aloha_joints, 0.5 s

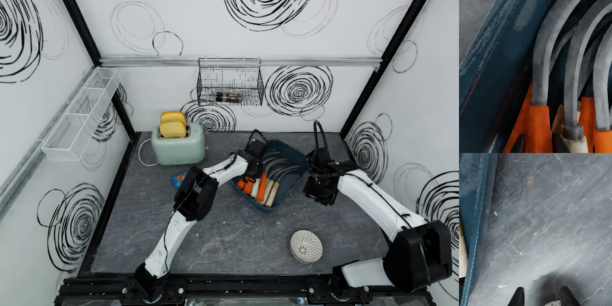R joints 14 81 64 -61 10 43, 276 -262 148, 24 -13 -96, -50 -87 -1, 31. L joints -40 141 116 -36 -7 -21, 467 -57 39, 44 -22 -87, -31 -95 8, 21. Camera -132 68 872, 65 -2 -76, -1 -100 1
[-0.691, 2.468, 2.032, -0.636, -0.121, -0.370, 0.24, 0.251, 1.408, 1.110, -1.062, 0.181, 0.757, 0.35]

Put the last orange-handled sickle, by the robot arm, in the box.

[-0.694, 2.461, 1.952, -0.560, -0.117, -0.376, 0.00, 0.251, 1.408, 1.110, -1.062, 0.181, 0.757, 0.35]
